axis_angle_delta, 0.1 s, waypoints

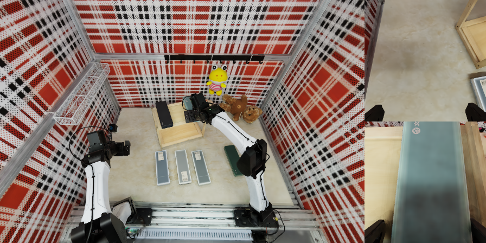R 487 -11 228, 64 18 -75, 28 -96 2, 86. L 288 379 210, 69 0 -72, 1 -100 1, 86. Camera -106 52 882, 64 1 -77, 2 -100 0

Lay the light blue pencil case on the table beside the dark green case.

right position: 0.1 -0.1 0.4; rotation: 0.20 -0.98 -0.03 0.6; gripper: 3.3
left position: 0.0 -0.1 -0.1; rotation: -0.12 0.94 0.31 0.7; gripper: 8.6
